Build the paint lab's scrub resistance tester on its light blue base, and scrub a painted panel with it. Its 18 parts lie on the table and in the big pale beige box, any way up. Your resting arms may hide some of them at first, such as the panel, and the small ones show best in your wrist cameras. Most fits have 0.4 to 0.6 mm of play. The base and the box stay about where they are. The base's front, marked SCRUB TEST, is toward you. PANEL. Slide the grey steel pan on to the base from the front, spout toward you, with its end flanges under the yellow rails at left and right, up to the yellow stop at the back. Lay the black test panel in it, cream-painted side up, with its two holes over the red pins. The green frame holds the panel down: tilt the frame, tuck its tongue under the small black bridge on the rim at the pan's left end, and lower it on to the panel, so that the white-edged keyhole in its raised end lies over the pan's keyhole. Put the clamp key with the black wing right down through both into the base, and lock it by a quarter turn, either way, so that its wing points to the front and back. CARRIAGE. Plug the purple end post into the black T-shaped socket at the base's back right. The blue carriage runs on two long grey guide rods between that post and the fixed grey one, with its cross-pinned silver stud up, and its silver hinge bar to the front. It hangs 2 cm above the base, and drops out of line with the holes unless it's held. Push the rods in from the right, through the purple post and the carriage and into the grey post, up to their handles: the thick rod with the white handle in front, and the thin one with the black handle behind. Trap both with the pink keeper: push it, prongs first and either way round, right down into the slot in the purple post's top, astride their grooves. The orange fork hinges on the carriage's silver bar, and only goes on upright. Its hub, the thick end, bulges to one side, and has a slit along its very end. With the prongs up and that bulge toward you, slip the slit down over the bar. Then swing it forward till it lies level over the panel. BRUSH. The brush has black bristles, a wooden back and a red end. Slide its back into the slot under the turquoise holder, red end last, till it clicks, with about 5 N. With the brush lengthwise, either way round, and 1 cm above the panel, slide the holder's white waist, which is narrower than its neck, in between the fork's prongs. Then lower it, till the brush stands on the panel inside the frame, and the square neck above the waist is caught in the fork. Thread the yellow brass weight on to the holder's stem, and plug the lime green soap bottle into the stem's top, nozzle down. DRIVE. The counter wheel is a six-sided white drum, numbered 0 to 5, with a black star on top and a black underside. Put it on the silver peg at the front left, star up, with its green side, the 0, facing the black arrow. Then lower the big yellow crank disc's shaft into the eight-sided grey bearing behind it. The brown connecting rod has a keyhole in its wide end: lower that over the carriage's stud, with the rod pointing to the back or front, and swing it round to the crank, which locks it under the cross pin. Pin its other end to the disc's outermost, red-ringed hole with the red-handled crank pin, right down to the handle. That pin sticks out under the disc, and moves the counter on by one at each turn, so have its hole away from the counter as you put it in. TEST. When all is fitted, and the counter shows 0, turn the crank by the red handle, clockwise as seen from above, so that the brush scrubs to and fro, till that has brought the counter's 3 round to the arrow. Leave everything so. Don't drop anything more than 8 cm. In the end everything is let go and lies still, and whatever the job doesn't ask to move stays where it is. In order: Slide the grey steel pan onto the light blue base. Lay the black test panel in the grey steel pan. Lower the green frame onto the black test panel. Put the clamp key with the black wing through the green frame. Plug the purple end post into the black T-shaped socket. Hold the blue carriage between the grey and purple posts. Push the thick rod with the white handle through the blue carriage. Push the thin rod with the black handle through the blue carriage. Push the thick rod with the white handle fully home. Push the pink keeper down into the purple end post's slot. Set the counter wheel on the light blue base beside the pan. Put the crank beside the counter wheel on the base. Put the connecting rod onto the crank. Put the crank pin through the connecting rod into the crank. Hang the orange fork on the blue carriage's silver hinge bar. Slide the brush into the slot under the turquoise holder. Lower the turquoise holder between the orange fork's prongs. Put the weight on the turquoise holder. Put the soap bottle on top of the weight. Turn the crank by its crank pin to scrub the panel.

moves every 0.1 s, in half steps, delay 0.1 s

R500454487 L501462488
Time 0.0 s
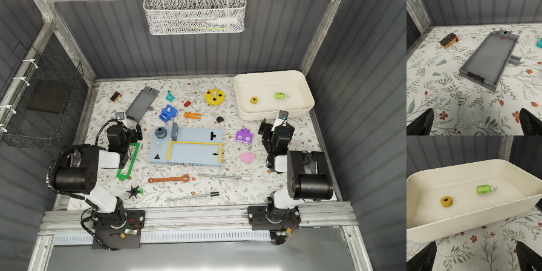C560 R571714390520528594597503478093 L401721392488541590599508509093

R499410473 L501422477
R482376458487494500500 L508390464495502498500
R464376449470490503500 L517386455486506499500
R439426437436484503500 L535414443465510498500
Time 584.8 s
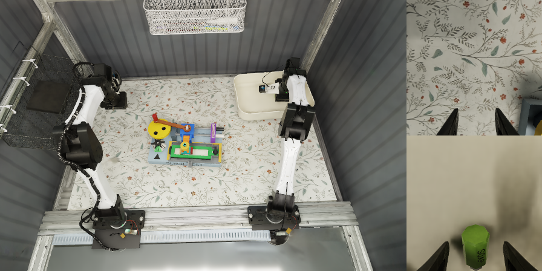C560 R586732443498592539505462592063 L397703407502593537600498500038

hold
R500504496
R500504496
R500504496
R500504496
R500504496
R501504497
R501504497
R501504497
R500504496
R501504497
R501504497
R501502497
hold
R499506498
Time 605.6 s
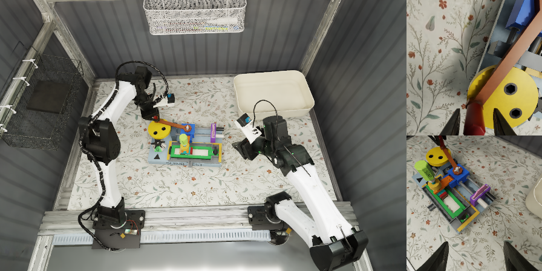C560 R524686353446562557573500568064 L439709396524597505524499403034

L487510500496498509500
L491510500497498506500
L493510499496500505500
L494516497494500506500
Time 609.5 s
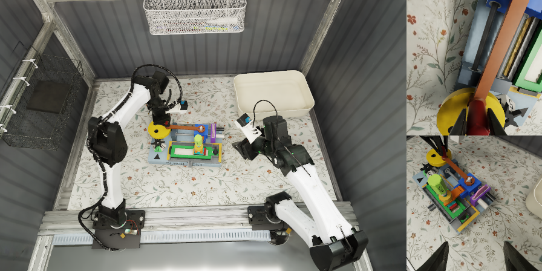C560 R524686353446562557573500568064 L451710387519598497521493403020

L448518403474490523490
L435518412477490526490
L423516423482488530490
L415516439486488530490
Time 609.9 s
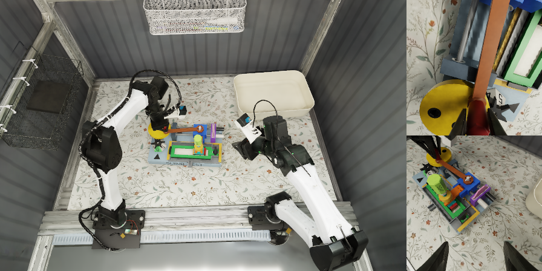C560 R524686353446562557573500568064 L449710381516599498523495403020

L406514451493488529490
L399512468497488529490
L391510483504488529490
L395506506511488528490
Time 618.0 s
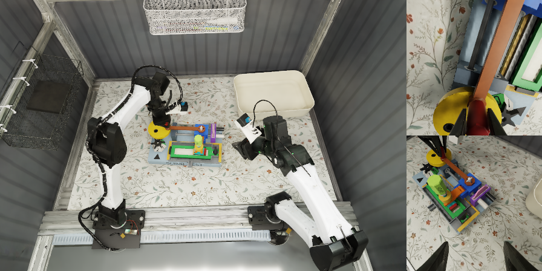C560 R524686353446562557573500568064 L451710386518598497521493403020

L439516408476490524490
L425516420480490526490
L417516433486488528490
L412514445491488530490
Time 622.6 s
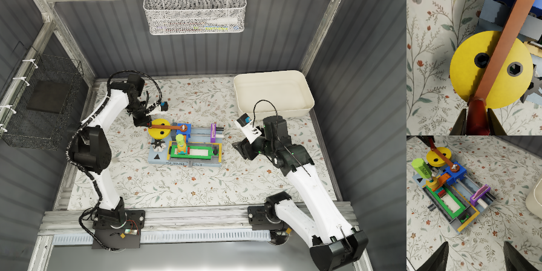C560 R524686353446562557573500568064 L431710388518598507525503403020

L501508486493502499490
L501508486493502499490
L501508486493500499490
L502508487493500499490
L503508489495500498490
L502508490495500498490
L501508488495500498490
L501508488
L501508488
L501508488
L502508490
L500504496498500501490
L500500500500500500490
L500500500500500500530
L500500500500500500530
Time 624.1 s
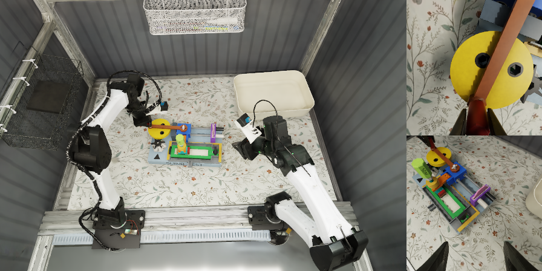C560 R524686353446562557573500568064 L431710388519598507525502403022

L500500500500500500525
L504492500
L505488502
L505488502
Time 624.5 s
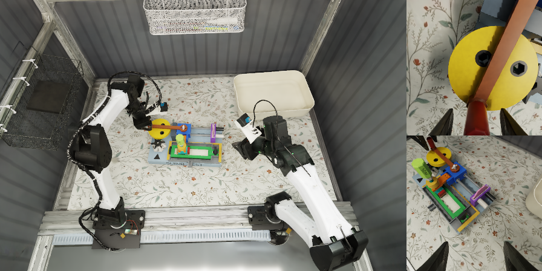C560 R524686353446562557573500568064 L430712388518598506526501403049

L504488500
L505488502
L505488502
L504488500
L503488501
L503490501
L503490501
L503494501
L503496501
hold
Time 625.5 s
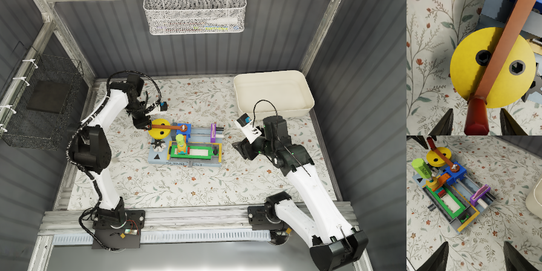C560 R524686353446562557573500568064 L430711388518598507526502403049

hold
L501488502
L501476502
L502440504502496499500
L502412504502492499500
L496412459505472493500
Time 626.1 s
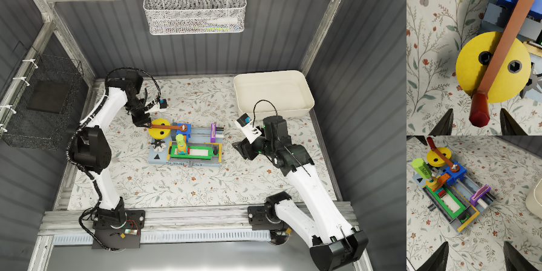C560 R524686353446562557573500568064 L431705389519598509526504404049

L488430414505454488500
L480460365501440481500
L481466367506430477500
L484488372508430473500
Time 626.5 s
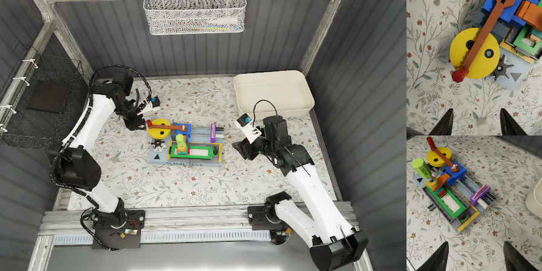C560 R524686353446562557573500568064 L428692374521596518544507410049

L485506379506432474500
L483526380506440474500
L483534382506446474500
L486538406507456478500
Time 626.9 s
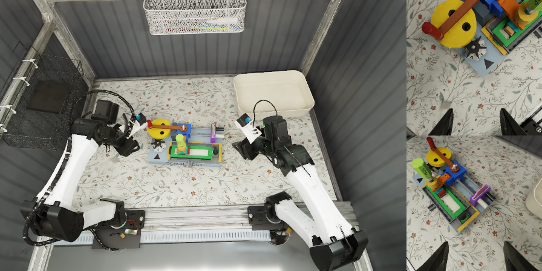C560 R524686353446562557573500568064 L424692350526592530569504427049

L489536429506466481500
L493530461502476487500
L496528480500482491500
L500520496497488495500
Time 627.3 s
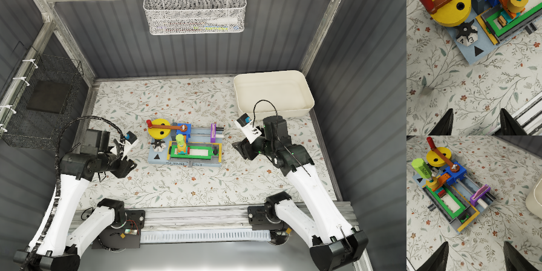C560 R524686353446562557573500568064 L422695336529587540578502438049

L499514503498492496500
L500512509497494499500
L500512509
L500512509
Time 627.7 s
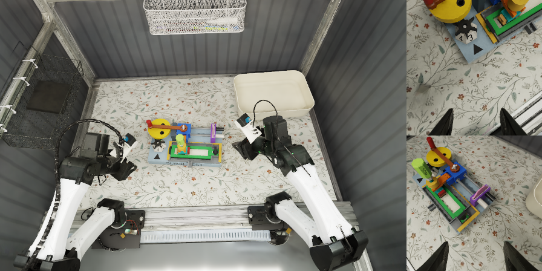C560 R524686353446562557573500568064 L422696334530586541580501440049

L498512510
L498510510
L498506510
L498502508
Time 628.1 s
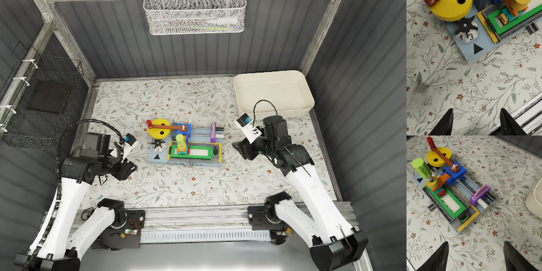C560 R524686353446562557573500568064 L422697335529587540581500441049

L497500504
hold
hold
hold
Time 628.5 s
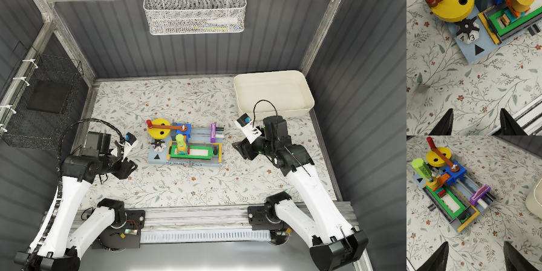C560 R524686353446562557573500568064 L422697336529587540581500442049

hold
hold
hold
hold
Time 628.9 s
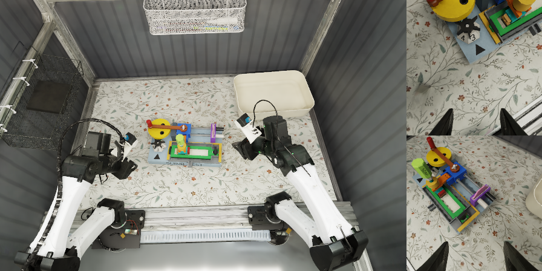C560 R524686353446562557573500568064 L421697336528587541581500442049

hold
hold
hold
hold
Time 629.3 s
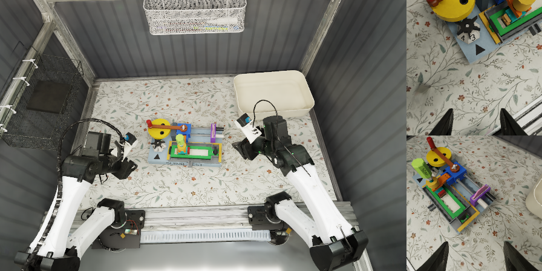C560 R524686353446562557573500568064 L421697336528587541581500442049

hold
hold
hold
hold
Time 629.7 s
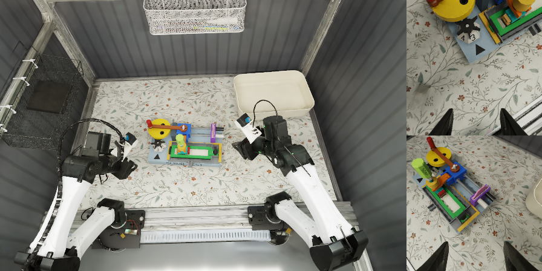C560 R524686353446562557573500568064 L421697336528587541581500442049

done
